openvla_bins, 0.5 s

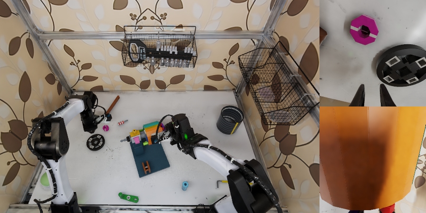R 38 105 878, -39 -15 91, -20 -95 -24, 20. L -374 128 989, -13 63 77, 39 74 -54, 20. Camera 901, -2 -63 -78

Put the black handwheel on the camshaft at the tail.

128 128 128 128 128 128 0 128 128 128 128 127 127 53
